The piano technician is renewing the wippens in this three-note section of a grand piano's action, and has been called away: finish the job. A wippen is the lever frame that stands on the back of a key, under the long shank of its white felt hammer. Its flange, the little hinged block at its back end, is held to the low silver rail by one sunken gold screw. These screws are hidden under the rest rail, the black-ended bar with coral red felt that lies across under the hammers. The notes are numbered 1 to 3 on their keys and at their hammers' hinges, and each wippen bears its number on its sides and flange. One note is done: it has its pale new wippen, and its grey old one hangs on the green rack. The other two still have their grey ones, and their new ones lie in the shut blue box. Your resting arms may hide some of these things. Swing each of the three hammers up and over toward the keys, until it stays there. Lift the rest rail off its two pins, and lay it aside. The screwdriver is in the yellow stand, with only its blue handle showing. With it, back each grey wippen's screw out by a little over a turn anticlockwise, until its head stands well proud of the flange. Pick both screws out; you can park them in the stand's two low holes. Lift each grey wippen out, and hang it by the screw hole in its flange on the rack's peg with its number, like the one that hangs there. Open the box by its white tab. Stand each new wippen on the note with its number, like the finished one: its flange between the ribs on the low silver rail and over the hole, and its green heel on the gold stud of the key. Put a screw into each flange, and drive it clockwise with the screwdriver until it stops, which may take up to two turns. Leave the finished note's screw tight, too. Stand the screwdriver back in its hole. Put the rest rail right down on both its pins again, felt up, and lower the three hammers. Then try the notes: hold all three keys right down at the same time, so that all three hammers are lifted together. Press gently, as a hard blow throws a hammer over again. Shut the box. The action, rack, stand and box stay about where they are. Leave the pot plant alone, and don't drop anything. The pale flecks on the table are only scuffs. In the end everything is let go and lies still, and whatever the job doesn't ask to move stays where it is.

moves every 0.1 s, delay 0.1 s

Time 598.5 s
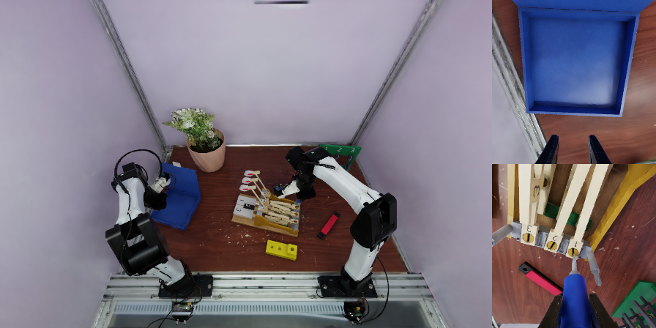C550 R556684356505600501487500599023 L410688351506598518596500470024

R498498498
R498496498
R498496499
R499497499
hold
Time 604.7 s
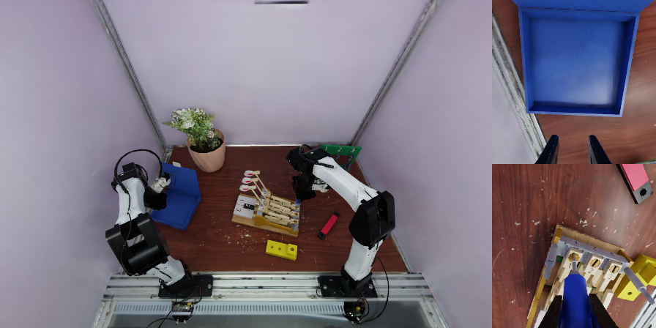C550 R556686356502600498512498401023 L410688351506598518596500470024

hold
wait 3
R502492498502496501490
R502482496505493502490
R502483497505494502490
R502488498503495501490
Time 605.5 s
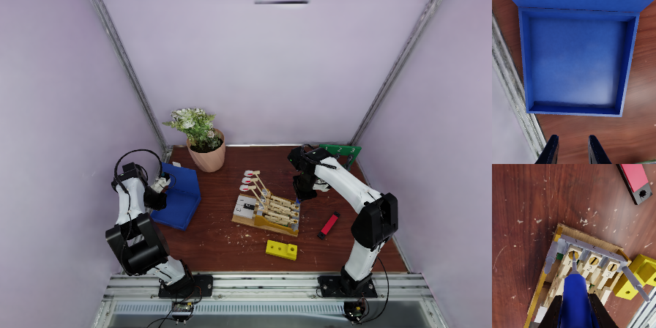C550 R556683356501600501515501401023 L410688351506598518596500470024

R500498498500475500490
R498503498497453498490
R497504498497435498490
R495503498497426498490
R494503499497421499490
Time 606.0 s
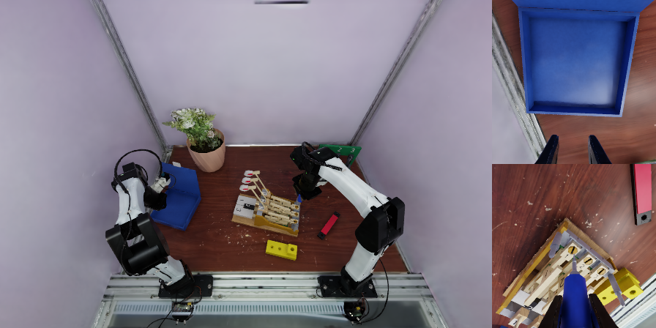C550 R557681355500600503553503415023 L410688351506598518596500470024

R493503499496419499490
R493504502497416499490
R492504504497414499490
R492506504498415498490
R492506505498417498490
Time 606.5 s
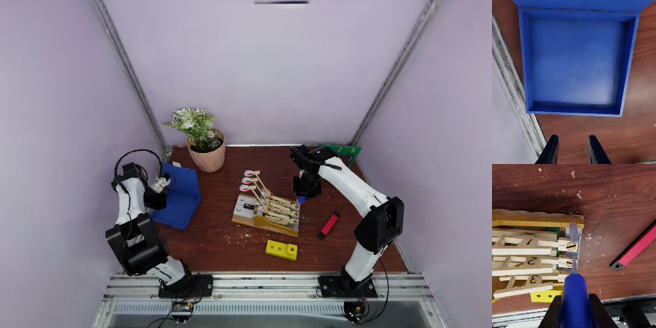C550 R557681354501600500600499493023 L410688351506598518596500470024

R492506504499418498490
R493506505500417498490
R493507505500417498490
R493508505500416498490
R493508504500416498490
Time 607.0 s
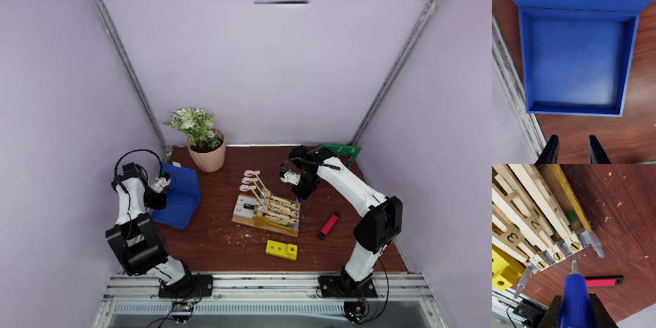C550 R557681354503600501563498578023 L410688351506598518596500470024

R493508502500416498490
R494507503500439499490
R495507503499461500490
R496505504499480500490
R496506504499489500490
